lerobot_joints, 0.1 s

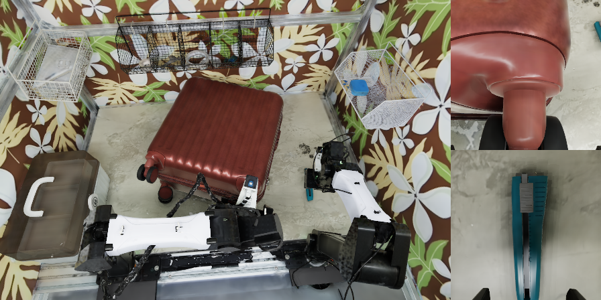R joints -13 68 38 -42 0 -1, 234 -352 70, 29 -6 -95, -21 -98 0, 50. L joints -89 100 86 -52 -41 -59, 128 -87 201, 67 -26 -70, -36 -93 2, 91. Camera -112 -14 888, 53 -3 -85, -7 -100 -2
{"right_j1.pos": -13.1, "right_j2.pos": 67.6, "right_j3.pos": 38.3, "right_j4.pos": -42.0, "right_j5.pos": 0.1, "right_j6.pos": -0.7, "right_grip.pos": 55, "left_j1.pos": -88.6, "left_j2.pos": 100.0, "left_j3.pos": 85.5, "left_j4.pos": -52.4, "left_j5.pos": -41.4, "left_j6.pos": -58.7, "left_grip.pos": 100}

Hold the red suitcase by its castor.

{"right_j1.pos": -13.1, "right_j2.pos": 66.9, "right_j3.pos": 40.5, "right_j4.pos": -44.8, "right_j5.pos": 0.0, "right_j6.pos": -0.7, "right_grip.pos": 55, "left_j1.pos": -88.0, "left_j2.pos": 100.1, "left_j3.pos": 84.7, "left_j4.pos": -51.4, "left_j5.pos": -39.7, "left_j6.pos": -57.9, "left_grip.pos": 56}
